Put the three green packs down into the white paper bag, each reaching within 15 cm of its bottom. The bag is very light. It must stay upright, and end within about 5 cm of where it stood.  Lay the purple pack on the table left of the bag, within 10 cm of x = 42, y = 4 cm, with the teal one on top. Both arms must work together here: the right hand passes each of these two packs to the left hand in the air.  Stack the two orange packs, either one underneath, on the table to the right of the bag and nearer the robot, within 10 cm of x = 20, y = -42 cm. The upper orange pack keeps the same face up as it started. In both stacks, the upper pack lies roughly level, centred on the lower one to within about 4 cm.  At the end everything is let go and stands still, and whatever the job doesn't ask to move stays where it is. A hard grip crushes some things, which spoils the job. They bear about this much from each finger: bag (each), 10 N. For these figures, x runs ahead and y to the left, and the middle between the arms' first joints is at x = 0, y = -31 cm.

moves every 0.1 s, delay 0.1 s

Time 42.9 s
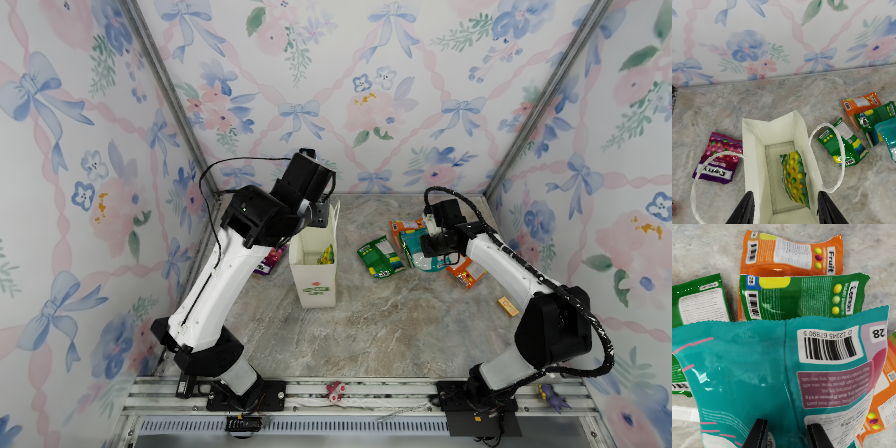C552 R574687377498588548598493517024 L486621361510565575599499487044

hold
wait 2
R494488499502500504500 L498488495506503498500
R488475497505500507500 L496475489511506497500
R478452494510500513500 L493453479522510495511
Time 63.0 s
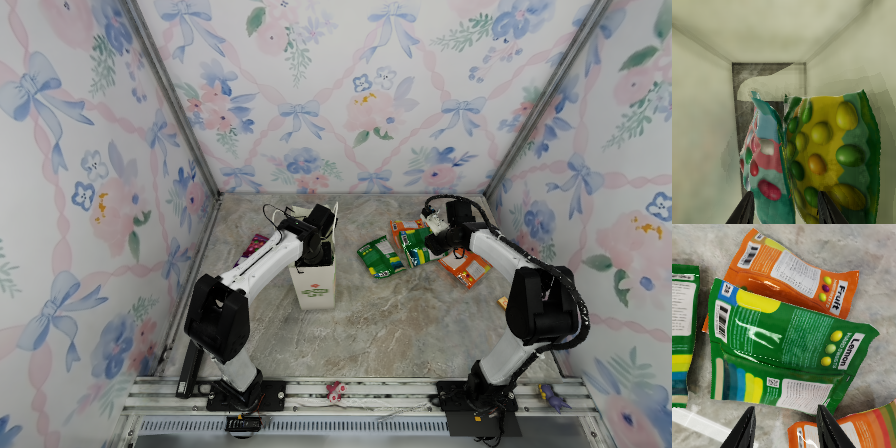C552 R582699389487586550588487546043 L486691363507596526600492505044

L491493496496499505500
L494496497498499503500
L495498499498499502500
L496497501
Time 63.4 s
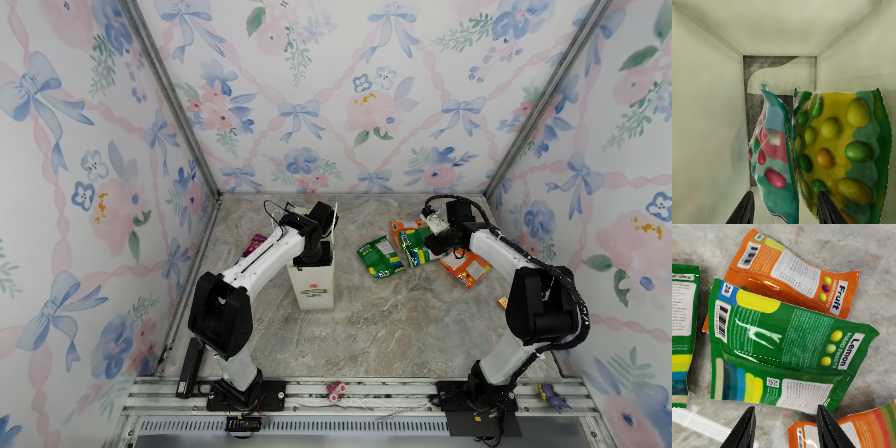C552 R582699389487586550588487546043 L484690362504597523600495505044

L497497502
L498497502
L498497503
L498497503
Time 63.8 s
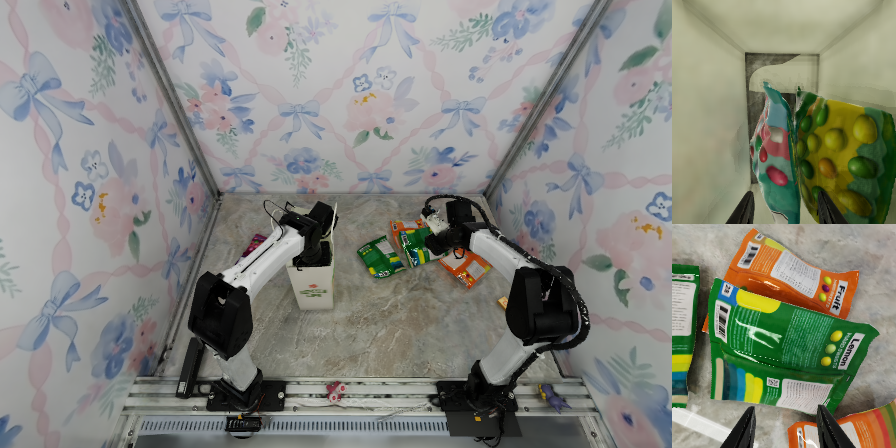C552 R582699389487586550588487546043 L484689362504597523600495505044

L499499503
hold
hold
hold
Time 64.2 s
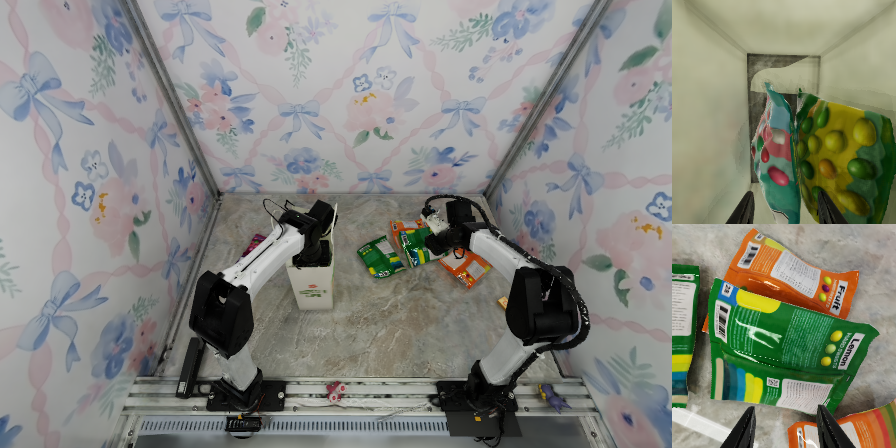C552 R582699389487586550588487546043 L484689362503597522600496506044

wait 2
L500502501
L500505501
L500508501
L500511501
L500514499
L500516498
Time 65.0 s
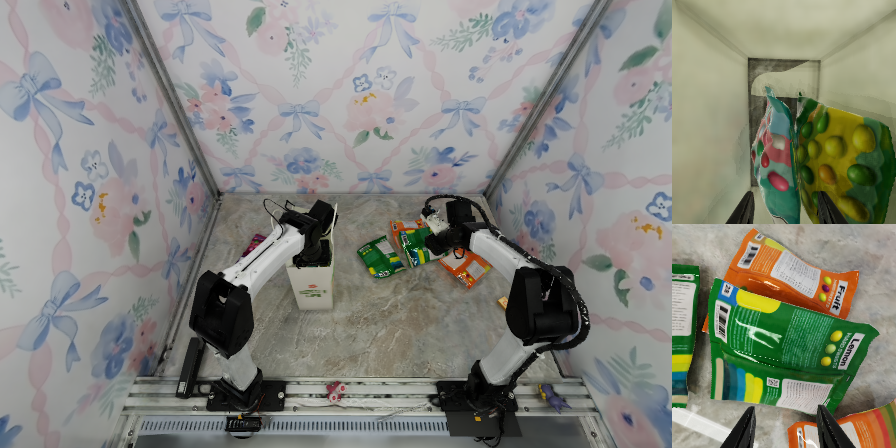C552 R582699389487586550588487546043 L484689363503597524600496506044

L500517498
L499517497
L499519496
L499520495
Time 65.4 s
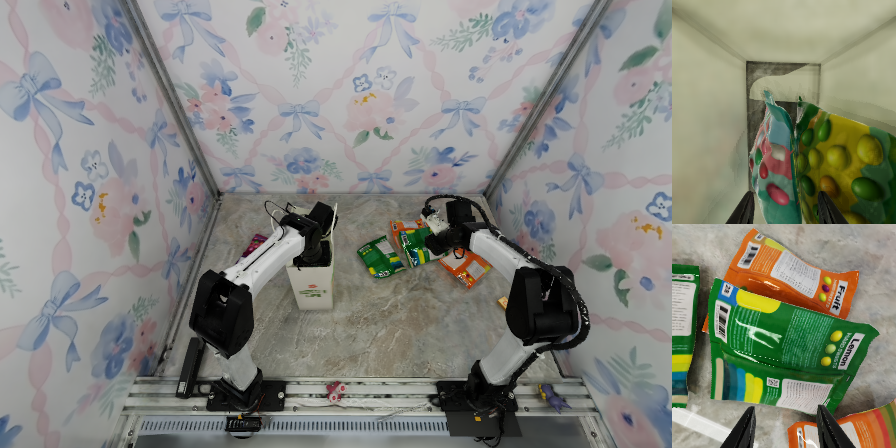C552 R582699389487586550588487546043 L484691364503597525600495506044

L498520494497501501500
L499519495
L499520495
L500521495
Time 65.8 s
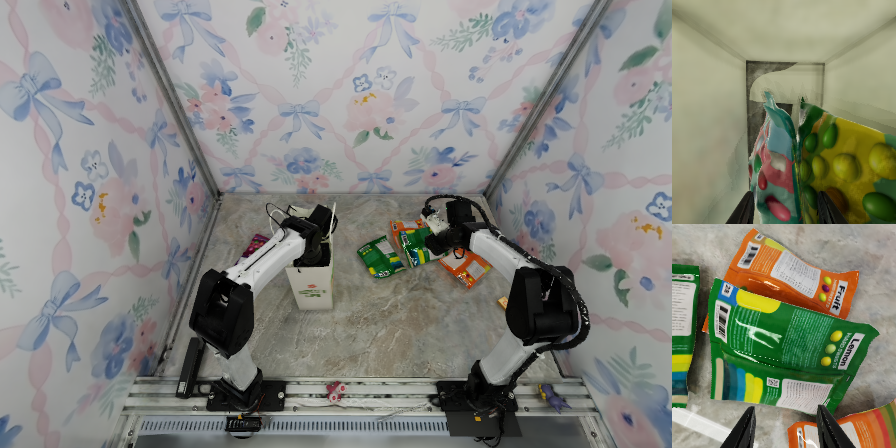C552 R582699389487586550588487546043 L484694364502597526600496506044

L500522494497500500500
L499523494497500500500
L500500500500500500500
hold
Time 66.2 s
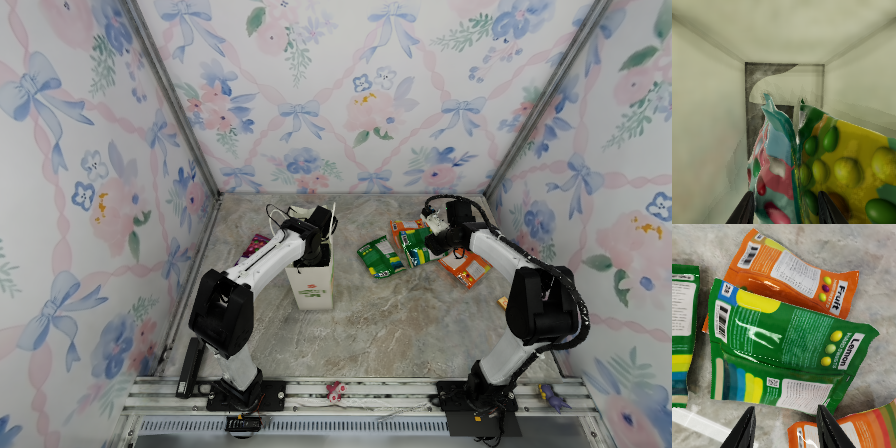C552 R582699389487586550588487546043 L484695364503596527600496505044

hold
hold
hold
hold
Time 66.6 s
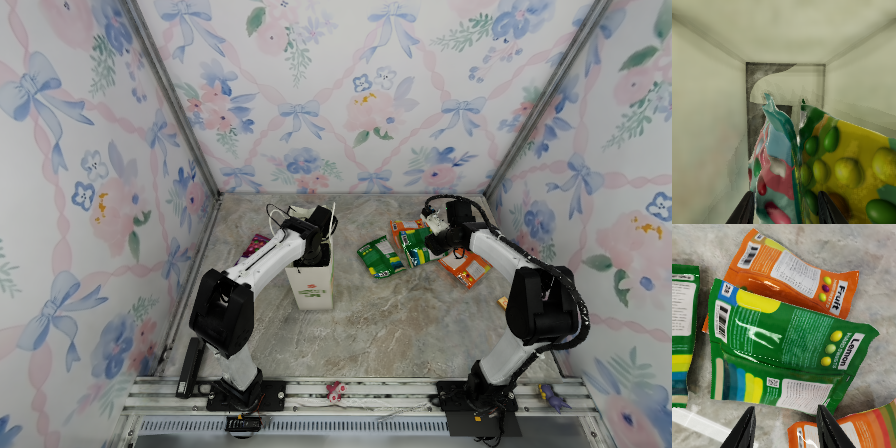C552 R582699389487586550588487546043 L483694364502596526600497505044

L498500498500502503500
L495500497500505506500
L495500496500505507500
L495503496499505507500
L496506495499504506500
L496506496499503505500
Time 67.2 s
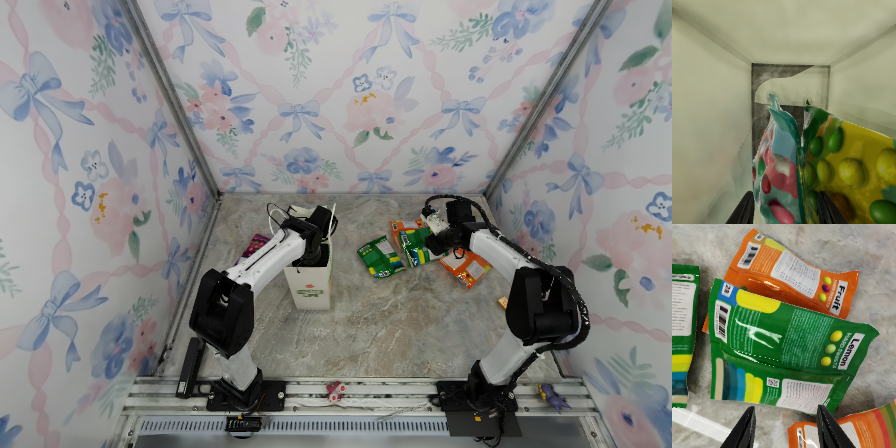C552 R582699389487586550588487546043 L482694365498596527600501503044

L497509495499503504500
L497513495499502503500
L498515495498502503500
L499518494498502502500
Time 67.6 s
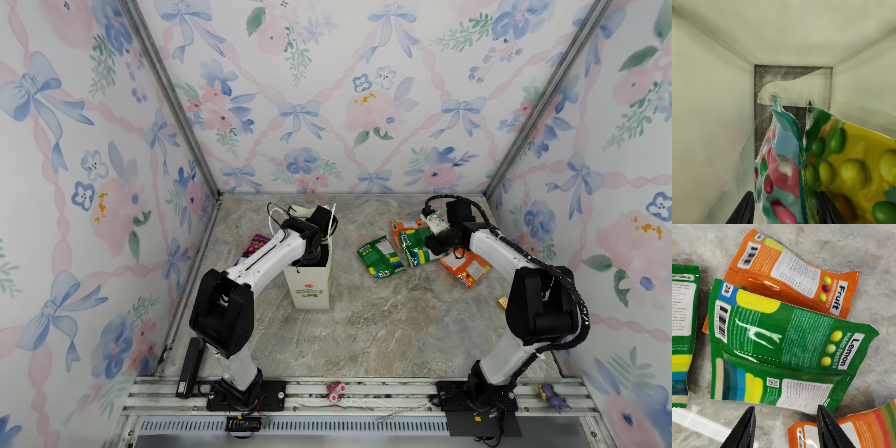C552 R582699389487586550588487546043 L481694365497596528600502502044

L499521493497502502500
L499523492497502502500
L499521491496502502500
L500500500500500500500
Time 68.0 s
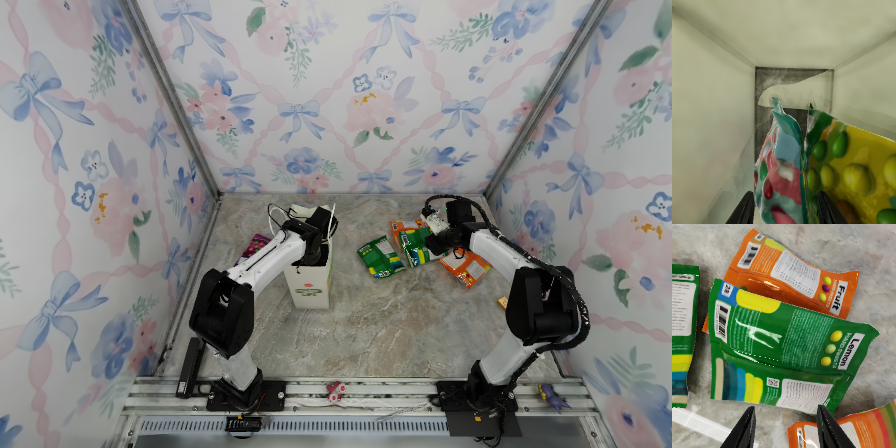C552 R582699389487586550588487546043 L481695366497595530600503502044

L500500500
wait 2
L501499499499503500500
L502498499499506499500
L503498499498511498500
L504498498496515497500
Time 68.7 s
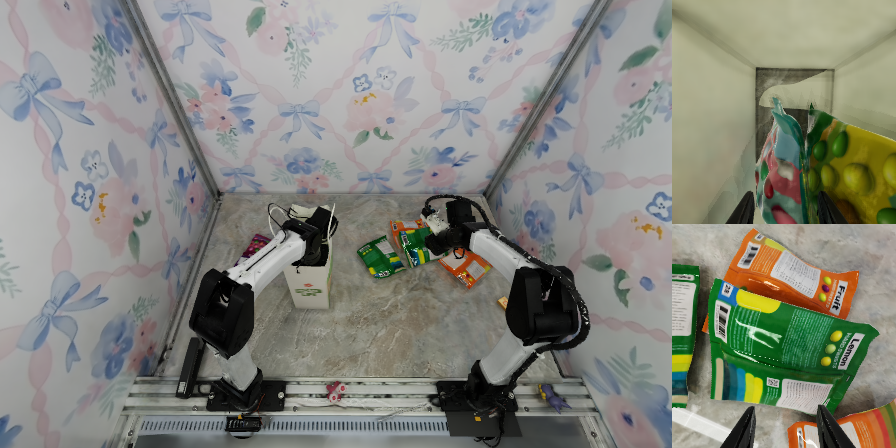C552 R582699389487586550588487546043 L481695366497596529600504498044

L505498498495518497500
L506499497495521497500
L508500497495523496500
L509500496495524496500
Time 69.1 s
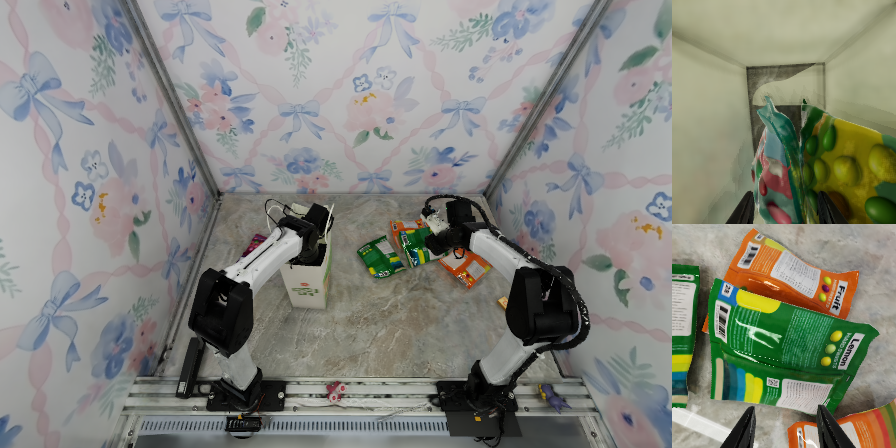C552 R582699389487586550588487546043 L481694366502597526598502483044

L509503496496518496500
L509506496497513496500
L509508496498508497500
L509511496498507496500
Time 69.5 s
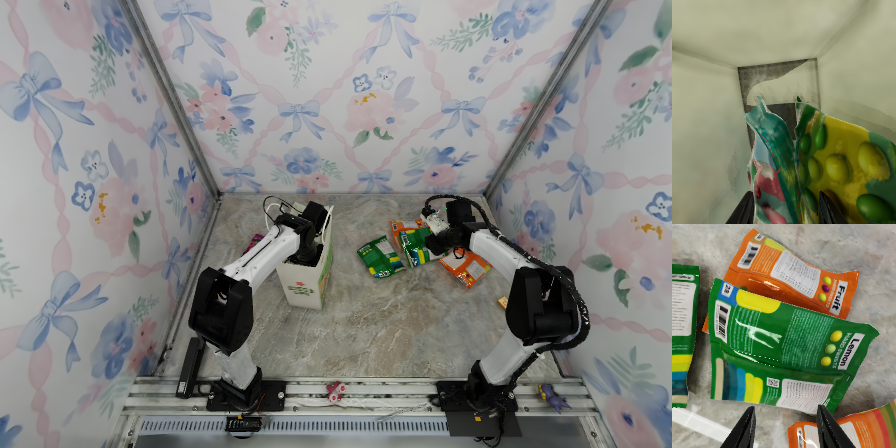C552 R582699389487586550588487546043 L481694366505597523596502473044

L509514496498506496500
L509517496498505496500
L509519495498505496500
L509521495497505496500
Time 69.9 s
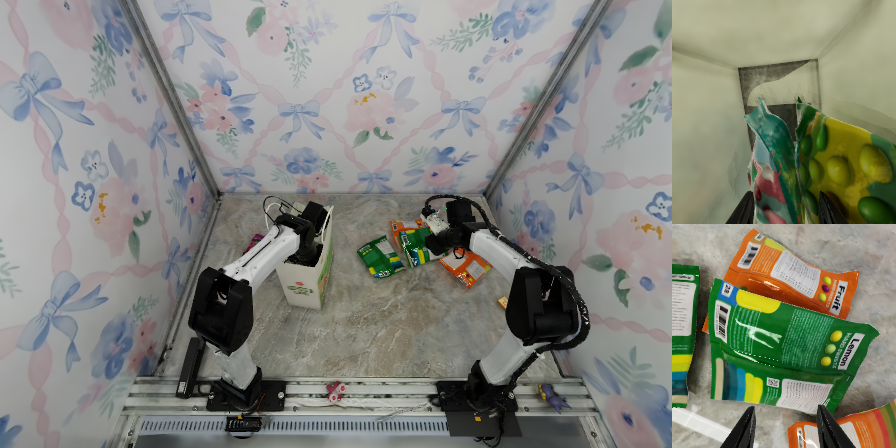C552 R582699389487586550588487546043 L481695367505597524596502472044

L500500500500500500500
L500500500
hold
hold
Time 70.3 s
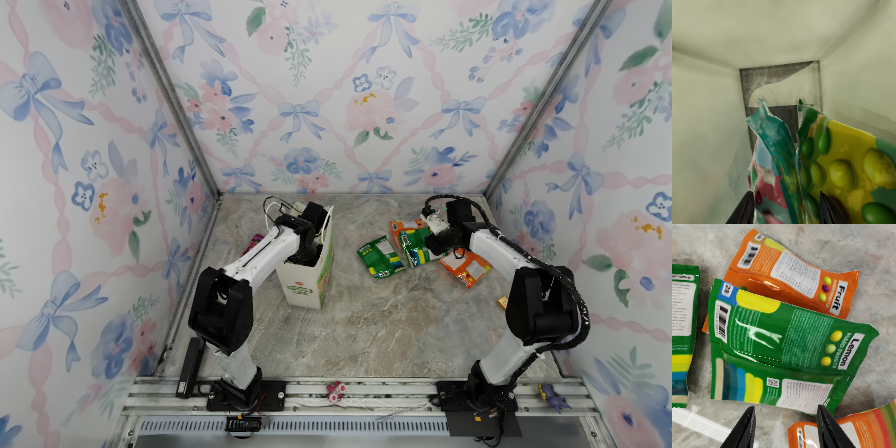C552 R582699389487586550588487546043 L481695367505597524596502472044

hold
L502500498499498499486
L503500497499495498486
L504500496498493498492
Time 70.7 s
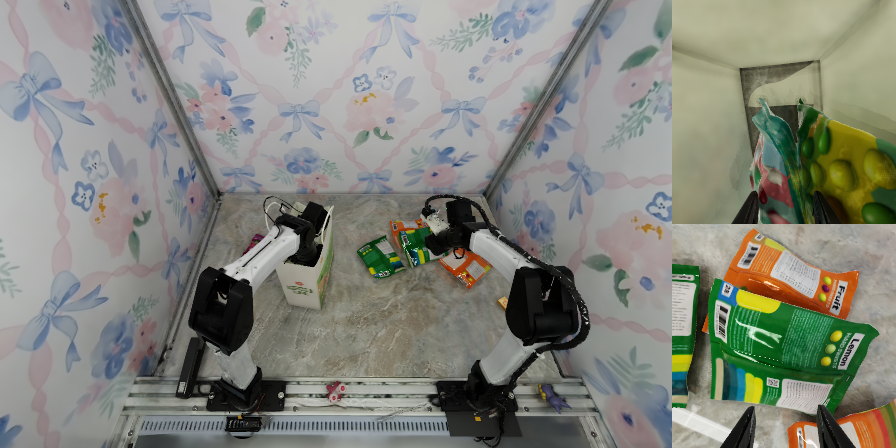C552 R582699389487586550588487546043 L480695367505597524596502473035

L504499495497492497500
L505502495498494497500
L504506495498496498500
L505507495498498498500
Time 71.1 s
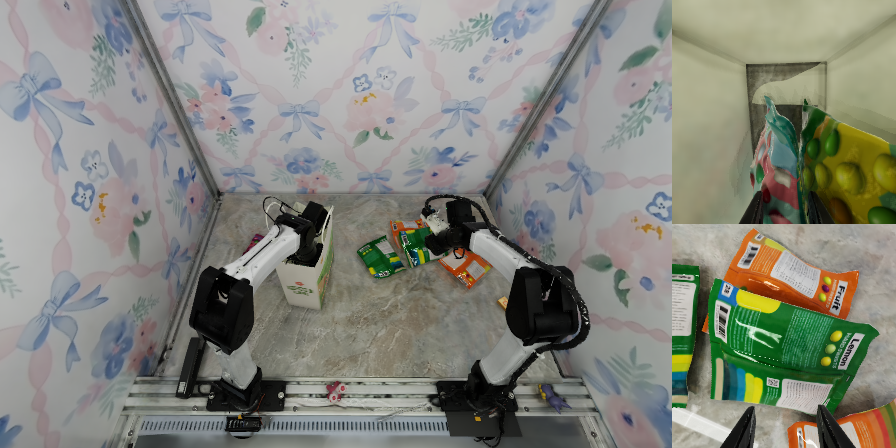C552 R582699389487586550588487546043 L480695367504597524598502479031

L505510495
L505513494
L505515494
L504518494
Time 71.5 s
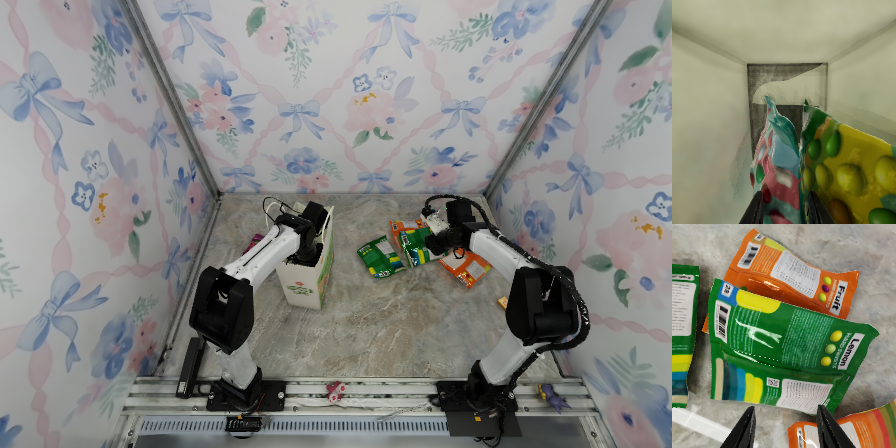C552 R582699389487586550588487546043 L480695367504597524598501481031

L503520494
L502521493
L501519492
L500517491497500501500
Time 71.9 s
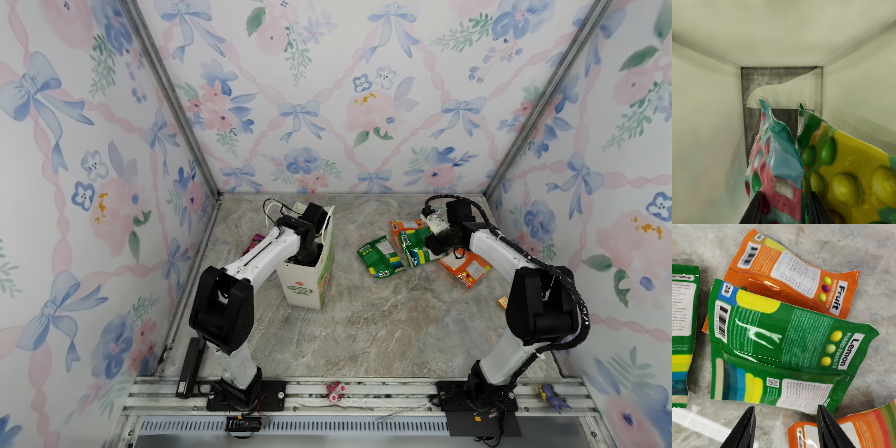C552 R582699389487586550588487546043 L481697367506597525598499481031

L499516490497500501500
L499515490496500501500
L499515490496500502500
L499514489496500502500
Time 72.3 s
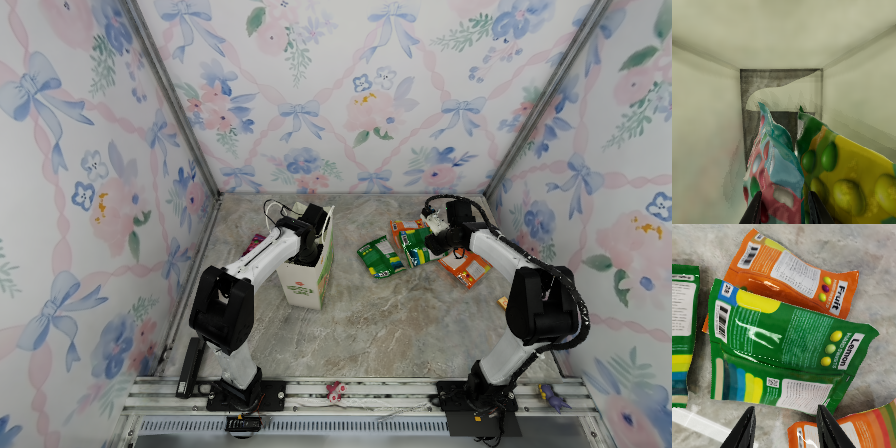C552 R582699389487586550588487546043 L481697368506596526598499481031

L499512490496500501500
L500509490496500501500
L500500500500500500500
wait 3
L501500499500500500488
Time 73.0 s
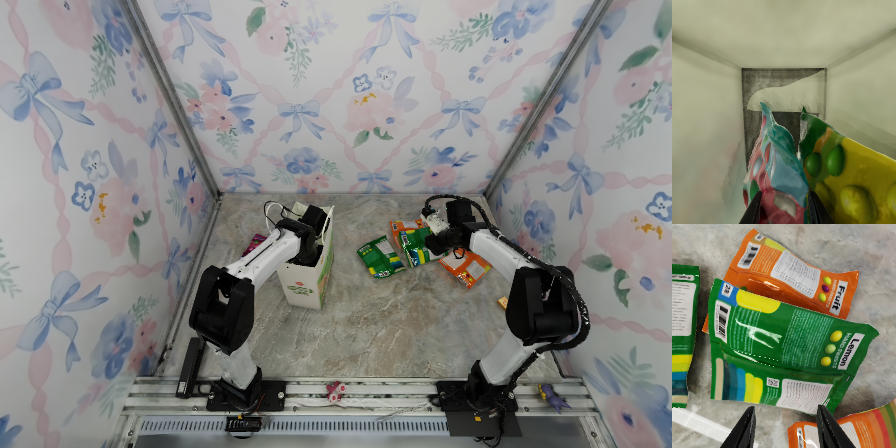C552 R582699389487586550588487546043 L481698368506596526598499481031

L501500499500500500488
L500500499500500500493
hold
hold
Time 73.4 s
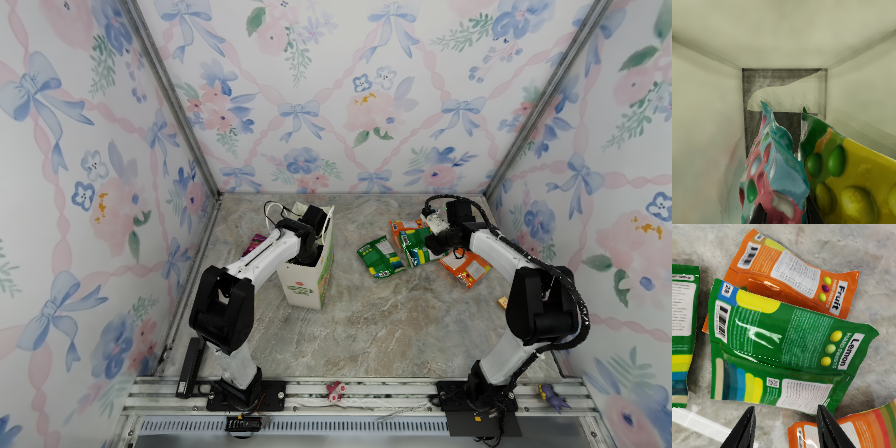C552 R582699389487586550588487546043 L481698368506596526598499482021

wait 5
L500496499
L500491499
L500486498499501499500
L500480497498501498500
L501480499
L502482501
L503484505503501498500
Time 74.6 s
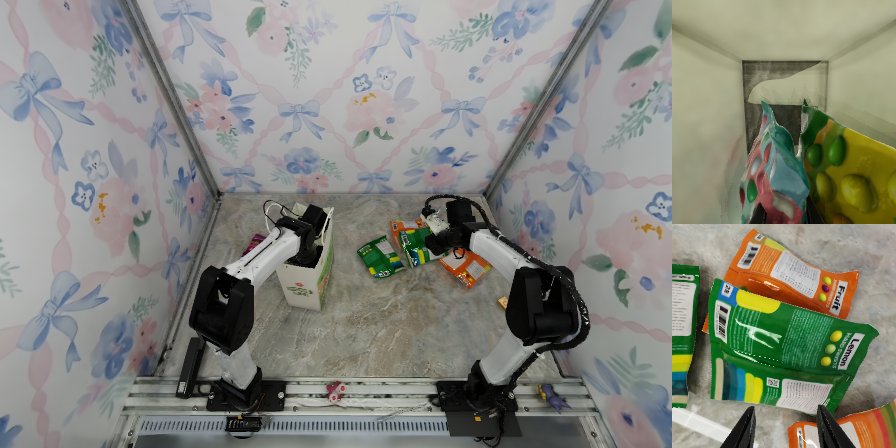C552 R582699389487586550588487546043 L480697366505597522598499481021

L503485507504501498500
L503484507504501498500
L504484507504501498500
L504485508504501498500
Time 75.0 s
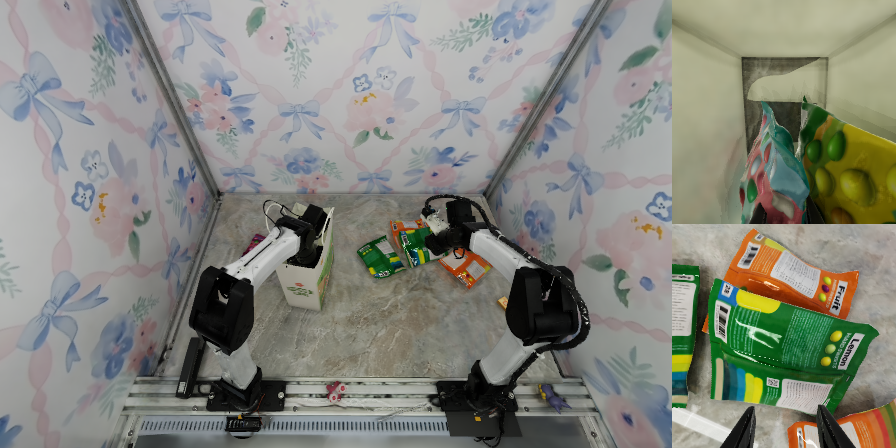C552 R582699389487586550588487546043 L481697365505598521598499481021

L503488507504501498500
L502493505503501499500
L500496502
L500496502
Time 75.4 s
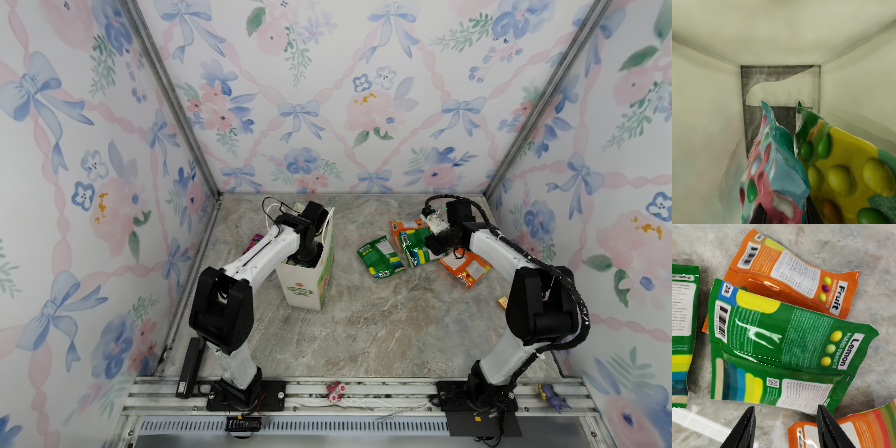C552 R582699389487586550588487546043 L481694366507597523598498480021

L500496502
L501496502
L501496502
L500497502
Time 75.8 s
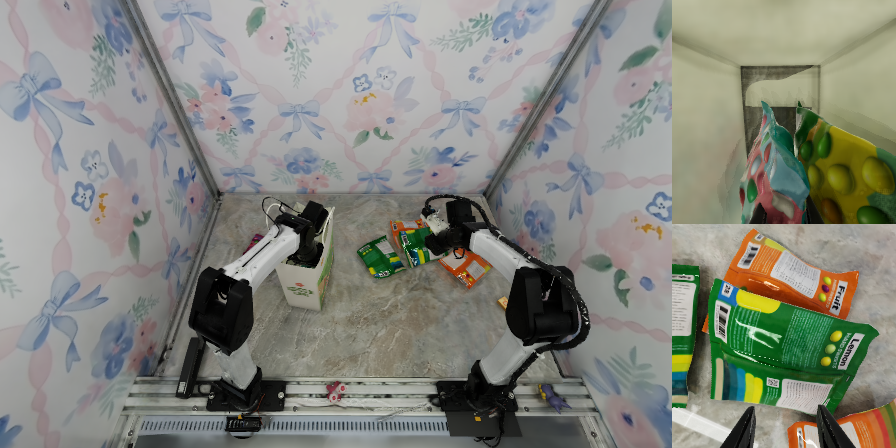C552 R582699389487586550588487546043 L481694366507597523598498480021

L500498502
L501499502
hold
hold
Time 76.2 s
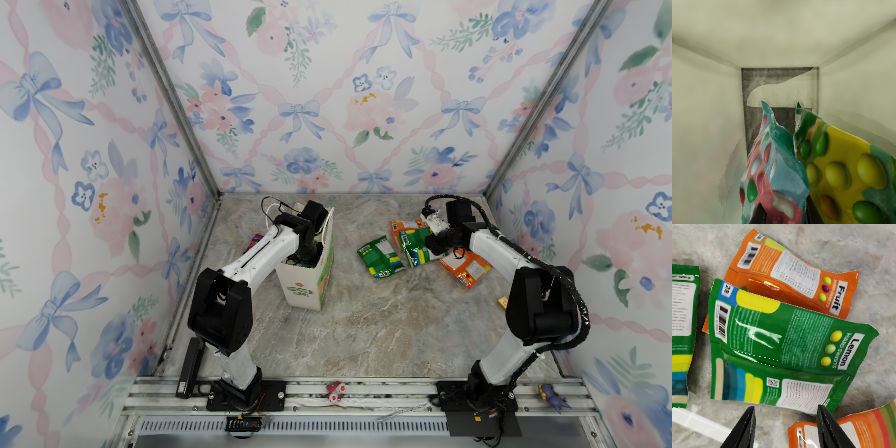C552 R582699389487586550588487546043 L482693367507597524598498480021

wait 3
L500495500502500499500
L500488499504500498500
L500476499509500497500
L500467497512501496500
L500461496512501496500
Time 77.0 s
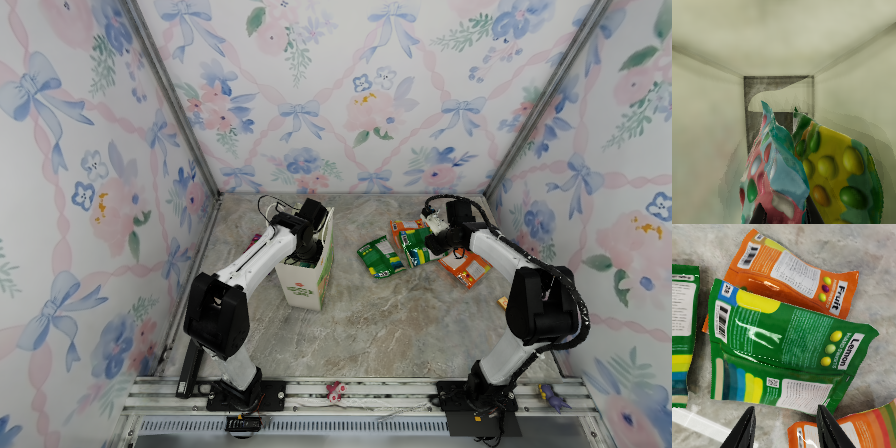C552 R582699389487586550588487546043 L482688367510595530598496480021

L499462496511501497500
L499459498507500500500
L499452501506500501500
L499446501505500502500
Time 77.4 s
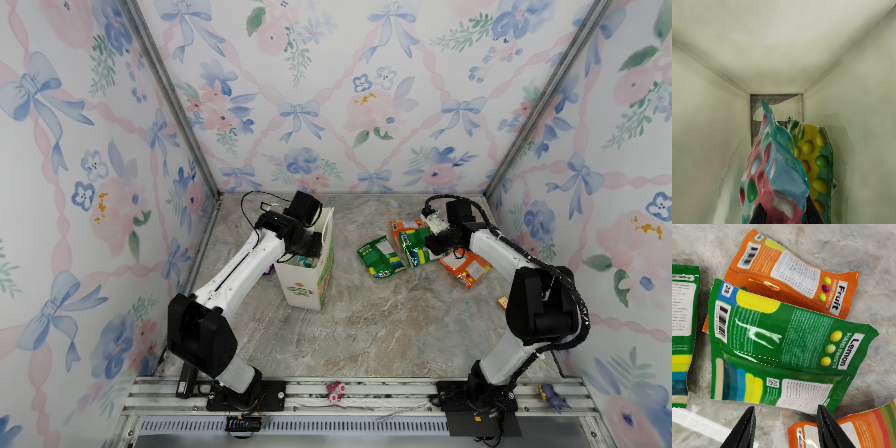C552 R582699389487586550588487546043 L482670368516589544598493479021

L498449498503500503500
L496453494502500504500
L495457492502500505500
L495457491503499506500
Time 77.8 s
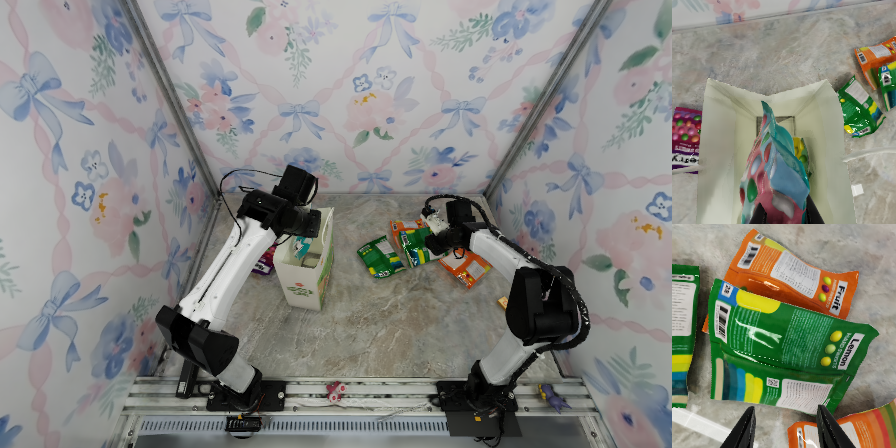C552 R582699389487586550588487546043 L482649369518583553597492479021

L495455490505499505500
L495450490512499504500
L494448488519498502500
L494444489524498501500
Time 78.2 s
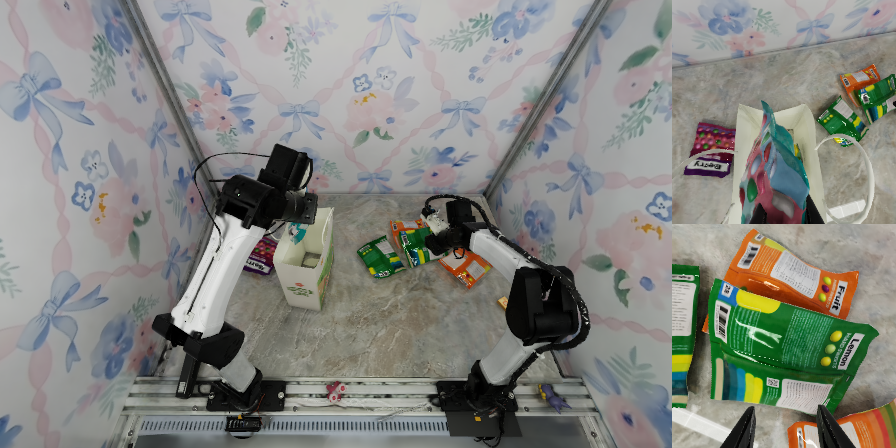C552 R582699389487586550588487546043 L481628365518574565597495478021

L494432490530499499500
L496421497536500495500
L499417503540502492500
R499487496502504507500 L506423507540503490500
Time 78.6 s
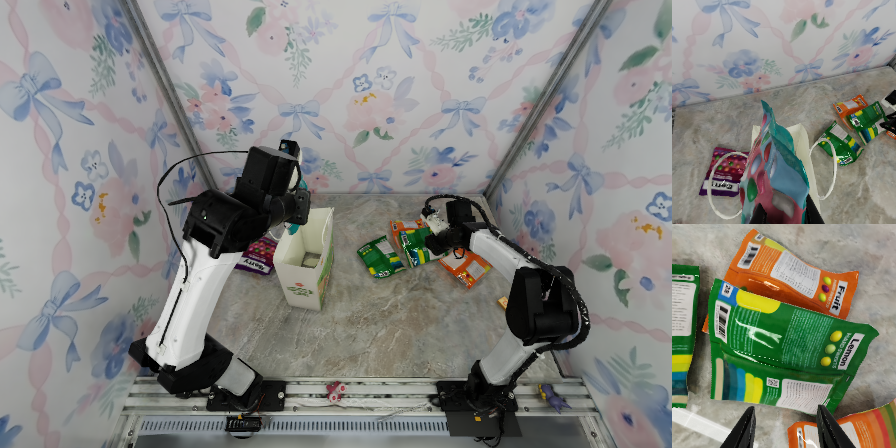C552 R582699389487586550588487546043 L479610359521556580597498475021

R498474491504507513500 L512432510538504488500
R495450482507512525500 L520452513524506480500
R493434475508515534500 L523466515511508472500
R490425469505516542500 L527479513500511466500
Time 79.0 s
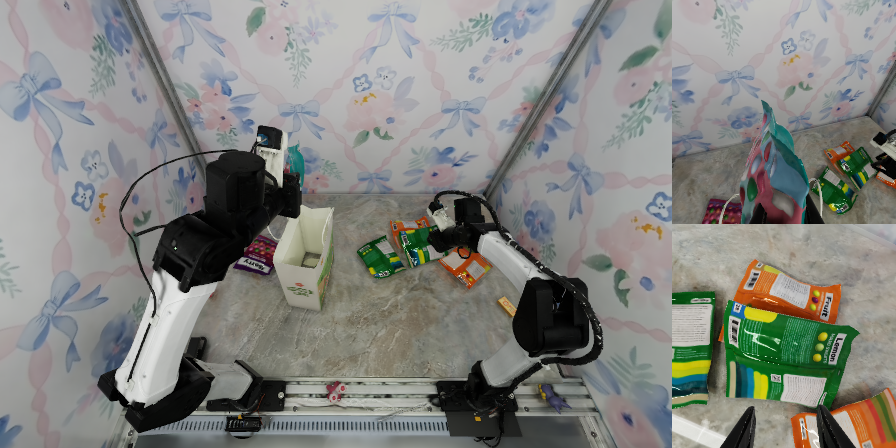C552 R582688387481580557592495539043 L479594357530528591595494470021

R486424467502514548500 L529490510493513463500
R481428464497510551500 L532497508489515462500
R477427464494506553500 L534498505486517461500
R470423464491501553500 L532495502485517461500
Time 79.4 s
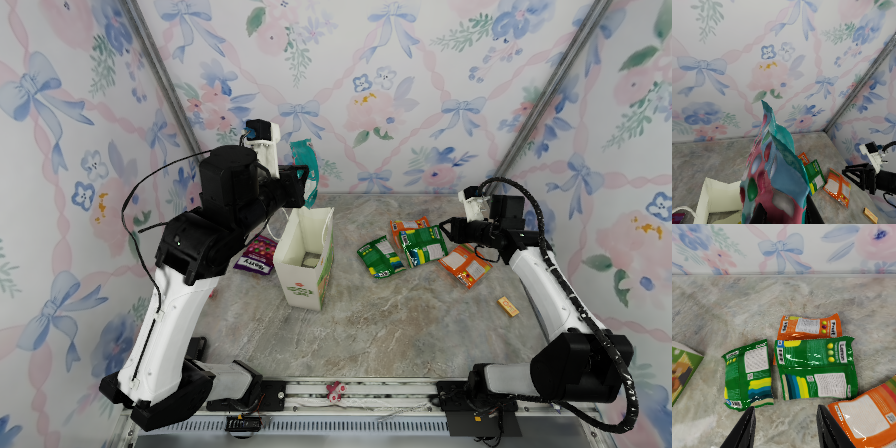C552 R581661378461560570592531525043 L484594359546524586586461465021

R466418464491498553500 L531491500485517461500
R460418462488494551500 L531491499483517463500
R458421460485491550500 L531492499482518464500
R458421461482488547500 L530492499480518465500
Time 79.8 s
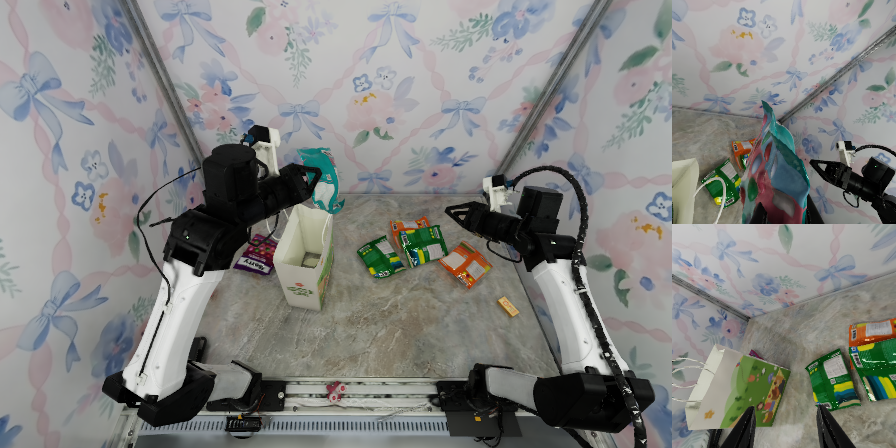C552 R572635368438537569566572521043 L491595359563522574562429468021

R458421462481485545500 L530496501478519467500
R452422463480481542500 L530497501477520469500
R449424463479478539500 L531498502475520471500
R444444470480478533512 L529500503476519475500
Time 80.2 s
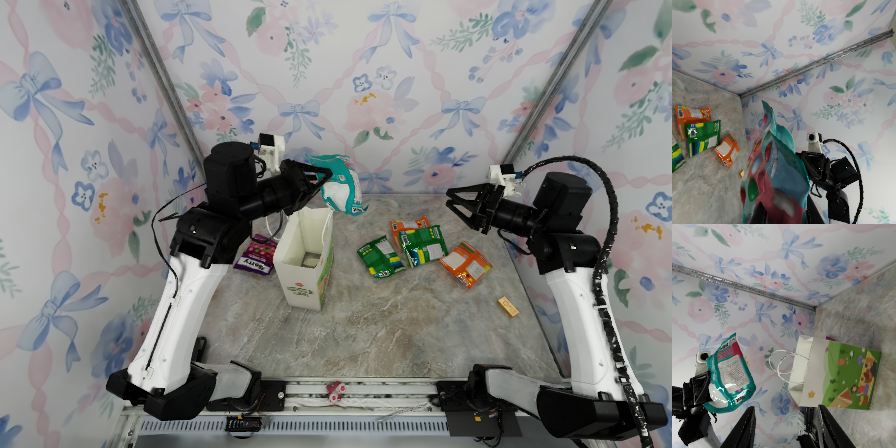C552 R557608356417512554522597512043 L498595357580516557530406484021

R441462479481480527512 L526500503477518478500
R451481491484484520507 L520501503482514483500
R463492501486490514500 L516501503487512487500
R480500512490497508500 L512501504492508491500
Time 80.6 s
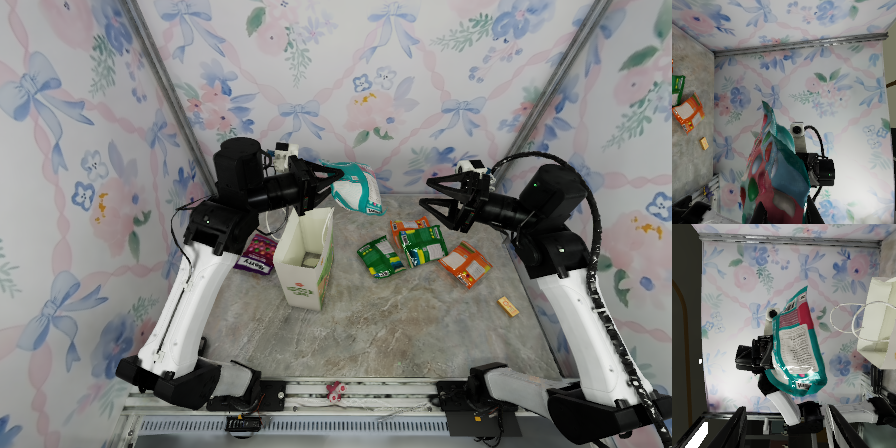C552 R541597346406499534499600502055 L503596356589512545513401501021

R490503514494500505500 L509501507496505494500
R496505513497501502500 L507502509499503497500
R497506512 L506504510500503498500
R497506511 L506505510
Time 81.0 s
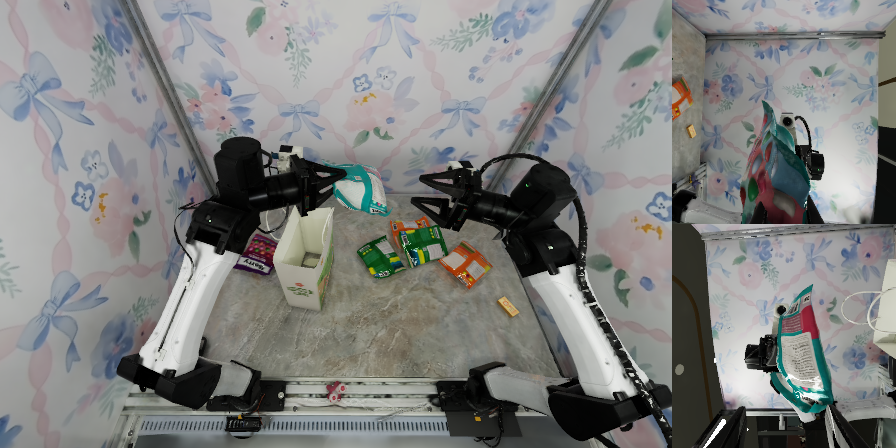C552 R538596347405496532494600496055 L504595355591510541508401505021

R497507512 L505504510
R497507510 L504504508
R498505507 L502502506
R499502503 L501499502
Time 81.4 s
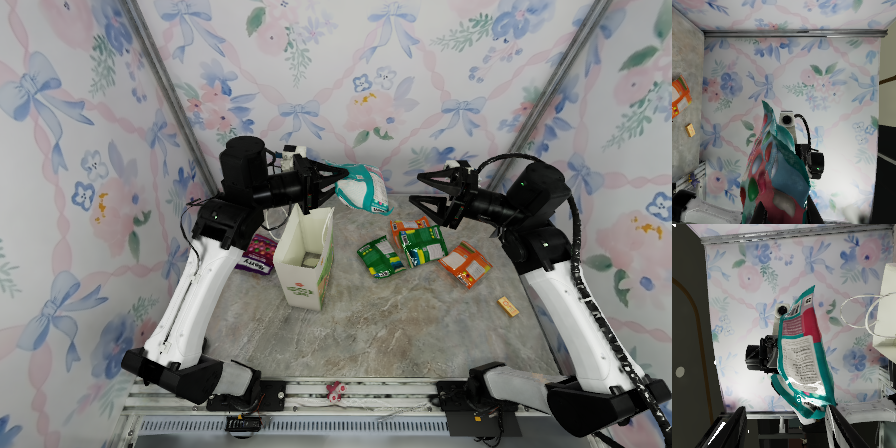C552 R537598349406496533494600495055 L505596357592509539508400506021

L500498500
hold
hold
hold
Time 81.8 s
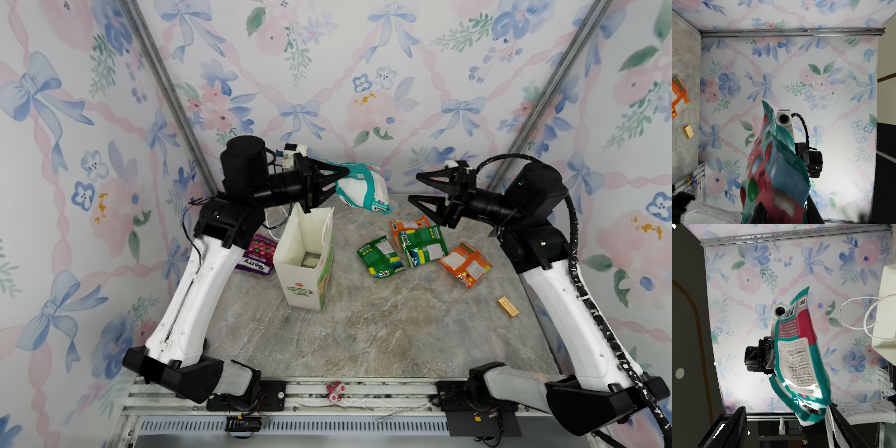C552 R537598350406496533494600494055 L505596358592508539507400504021

hold
R495501500501500503500 L500500499499499497500
R489501502502500505500 L500500499499499494500
R481502504503500508500 L499498498498499488500
R478497505506500511500 L498489495500499483500
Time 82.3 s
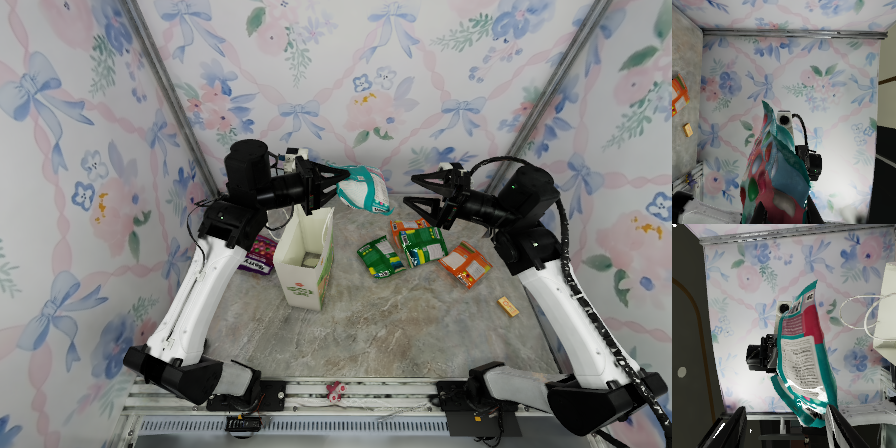C552 R534600350406495532492600494055 L506599359592508539505400508021

R474492508506501510500 L497481493502499481500
R472489513505502508500 L497475493504499481500
R473488513504502505500 L498473492505500483500
R473491510 L500472490506501485500
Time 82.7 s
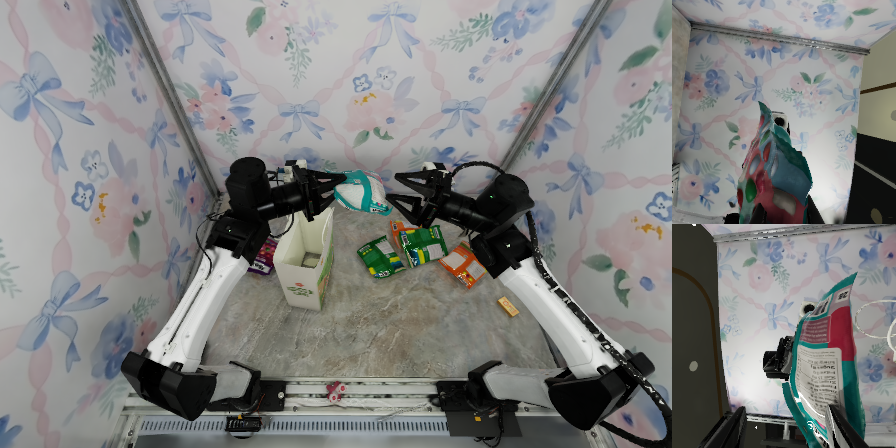C552 R526599353407485533484599499055 L504603361591498542491401514021

R479495507 L501470487507501489500
R479499502 L505473482507504492500
R481506499498496498500 L508477480507506495500
R482512499496495497500 L509481480506506496500
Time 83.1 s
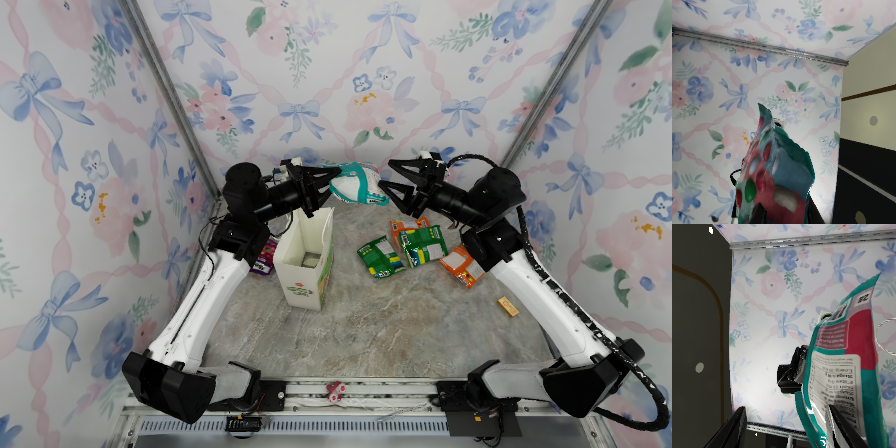C552 R523594356409479536480598504055 L502600363588490546483402512022

R486516500495496496500 L508482480506506497500
R490518502495497495500 L506480483506504496500
R490518503494497495500 L505479484506503496500
R490518503494497495500 L504479485506503496500
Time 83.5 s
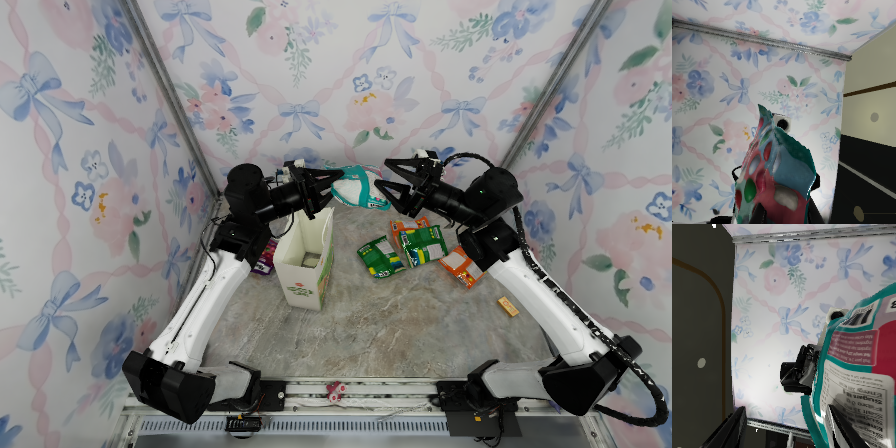C552 R521592355409478534479598506055 L504601362590490543483402513022

R490520504494497495500 L502480487506502497500
R490522504493497494500 L500481488506501497500
R490523504493497494500 L500482489506501497500
R490523505492497494500 L499483490505501497500
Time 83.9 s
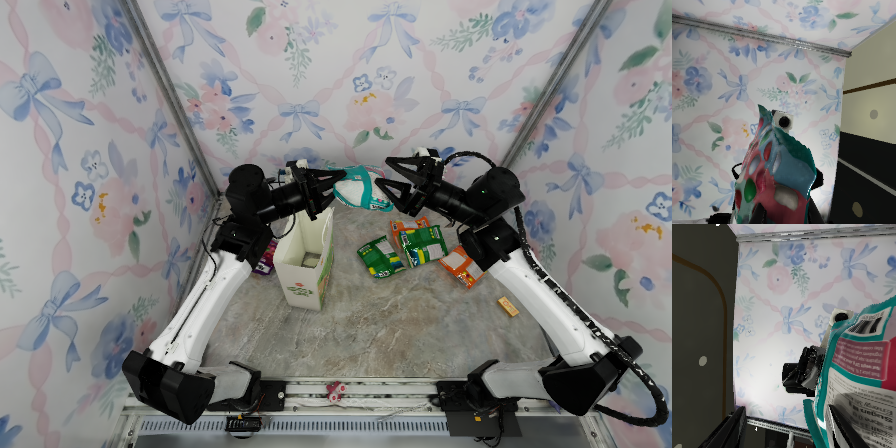C552 R521591354409477534478597507055 L505600361590490542483402513022

R490525505492497494500 L499484491505501497500
R490525505492497494500 L499484491505501497500
R490526506492497494500 L499485492504501498500
R490527506491497494500 L499486493504501498500
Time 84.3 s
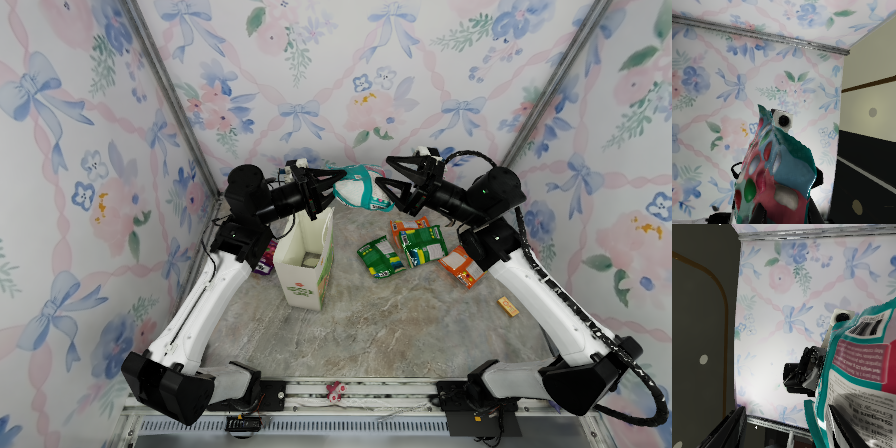C552 R521590354409476534477597508055 L505599360590489542482402512022

R490528507491497493500 L499488494503501498500
R490529508490498493500 L500489495503500498500
R490530508490498493500 L500490495
R489532509489498493500 L499492496
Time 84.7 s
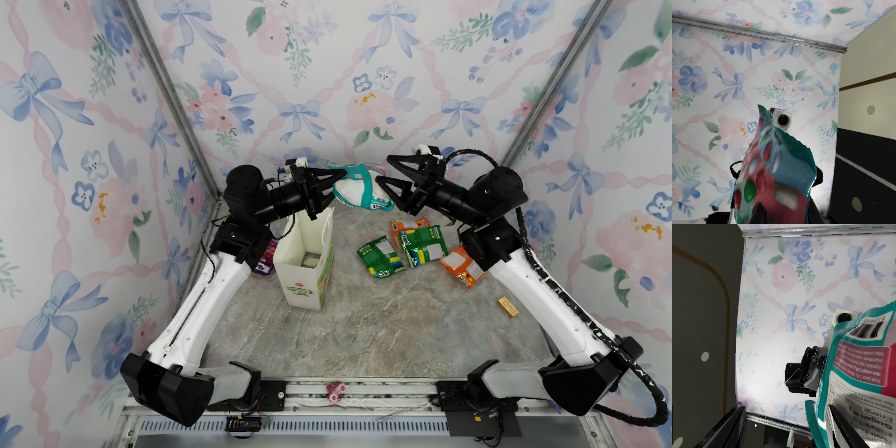C552 R521589353409474533476597510055 L505598359590487541481402510022

R489533510489498492500 L499493497
R489535512488498492500 L499495498
R489535512488498492500 L499495499
R489535512488498492500 L499495499
R495524509488498492500 L499495499
R501512506488498492500 L499495499
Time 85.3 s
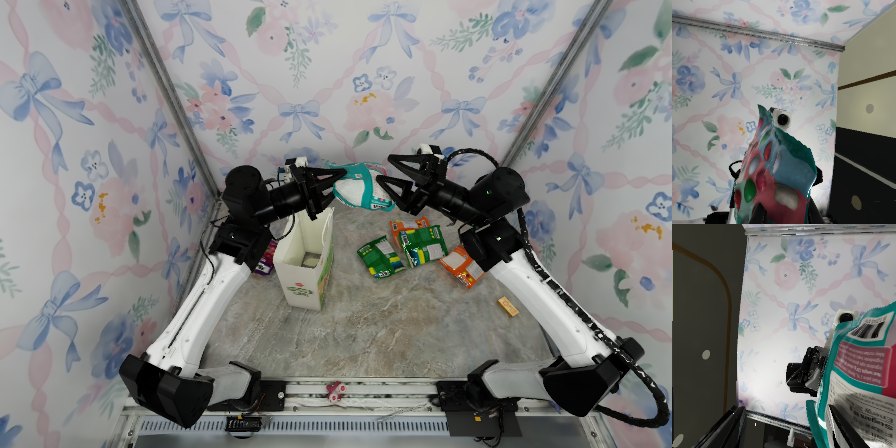C552 R521588352409473532476596511055 L505597359590486541481402509022

R506504505488498492500 L499496499
R510501506488499492500 L499501502
R517510505488500493506 L499510508497499502500
R524518503489500494506 L500519513495498504500
